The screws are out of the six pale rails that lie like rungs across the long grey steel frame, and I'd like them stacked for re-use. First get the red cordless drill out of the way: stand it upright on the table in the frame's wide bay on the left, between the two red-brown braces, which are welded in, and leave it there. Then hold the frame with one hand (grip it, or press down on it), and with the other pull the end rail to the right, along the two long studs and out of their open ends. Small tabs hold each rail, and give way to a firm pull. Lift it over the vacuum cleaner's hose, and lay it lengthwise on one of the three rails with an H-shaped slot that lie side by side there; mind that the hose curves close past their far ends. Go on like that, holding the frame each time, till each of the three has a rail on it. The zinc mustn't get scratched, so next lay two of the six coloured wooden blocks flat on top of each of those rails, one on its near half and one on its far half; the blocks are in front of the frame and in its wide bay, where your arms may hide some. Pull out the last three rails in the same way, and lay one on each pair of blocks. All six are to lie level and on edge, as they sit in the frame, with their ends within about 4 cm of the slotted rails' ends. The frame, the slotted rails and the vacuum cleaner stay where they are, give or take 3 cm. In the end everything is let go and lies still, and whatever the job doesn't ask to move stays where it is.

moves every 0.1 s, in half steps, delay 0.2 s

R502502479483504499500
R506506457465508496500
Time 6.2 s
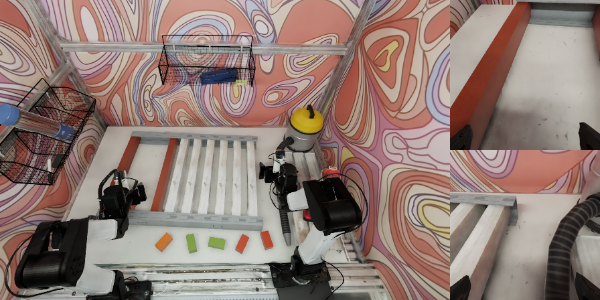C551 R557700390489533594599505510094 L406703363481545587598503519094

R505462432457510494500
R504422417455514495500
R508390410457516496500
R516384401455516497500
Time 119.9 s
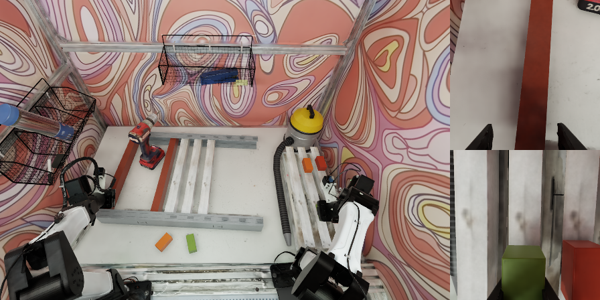C551 R594692327500594534600500499029 L386702353483574566598516507057

hold
R503512503
R507526504501500498490
R504534501500500500490
R501532496498500501490
R500516500
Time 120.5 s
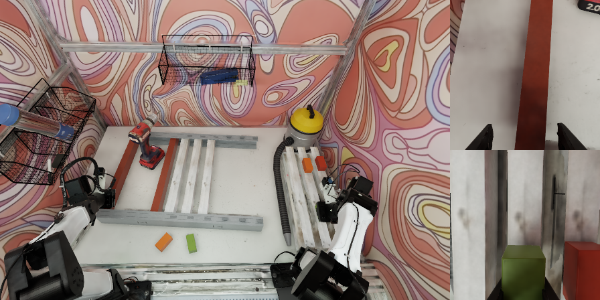C551 R594694327500594534600500499029 L386702353483574566598516507057

R501506502
R501504504500498500519
R501504504500498500519
R501502504500498500518
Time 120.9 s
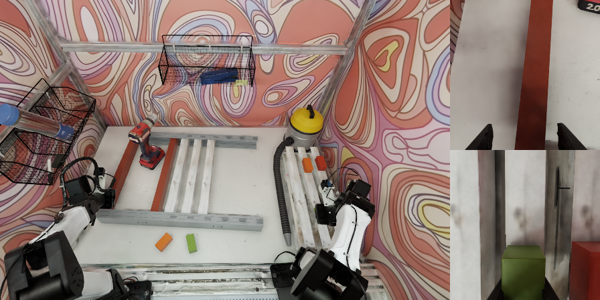C551 R594697326500594533600501498029 L386702353483574566598516507057

hold
R499504498
R499504498
R492484486495498504500
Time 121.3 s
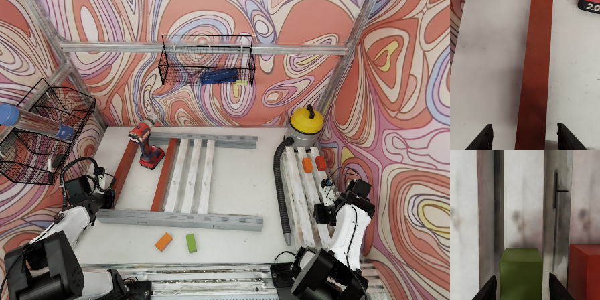C551 R594697327500594534600501498047 L386702353483574566598516507057

R484466475492498507500
R485434471492500507500
R490408474495502504500
R467416472498508501511
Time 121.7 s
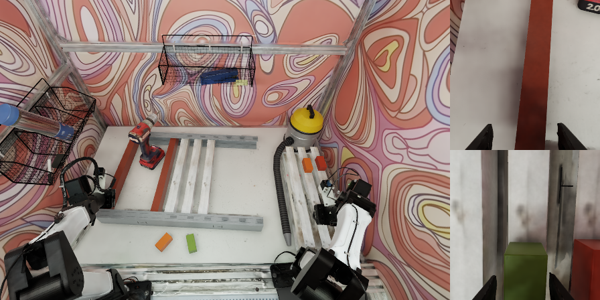C551 R593694325498595531600502499047 L386702353483574566598516507057

R436434469498514501511
R393468463498522501507
R374488463498532499500
R360504465501530502500
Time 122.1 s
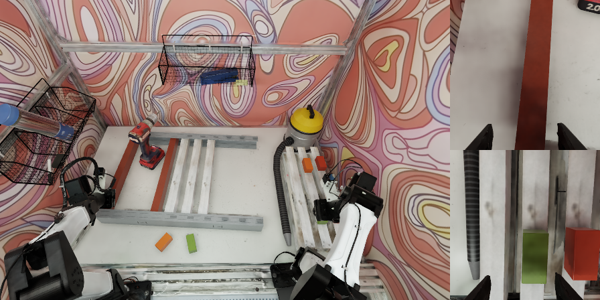C551 R588683324499594534600501500058 L386702353483574566598516507057

R358518465501532504500
R352524472499526504500
R334522475506518505500
R322524478506512505500
